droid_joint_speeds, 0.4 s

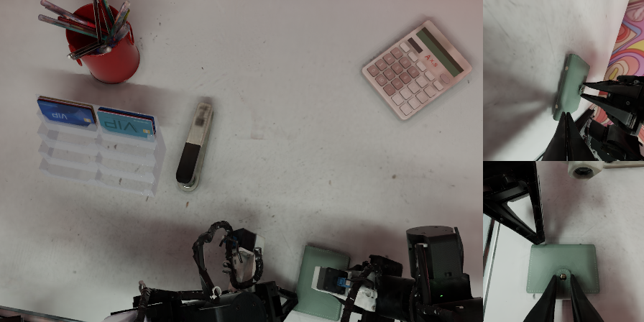R joints 18 77 25 -23 -36 -64, 175 -142 31, 3 64 -77, 100 -6 -2, 21. L joints -70 99 34 25 -1 -90, 142 -72 36, 28 -71 -65, 23 -61 76, 0. Camera 158 -5 817, 23 6 -97, 18 -98 -1

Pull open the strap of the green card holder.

[0.00, 0.00, 0.00, 0.00, 0.00, 0.00, 1.00, 0.00, 0.01, -0.01, 0.02, 0.00, 0.00, 1.00]
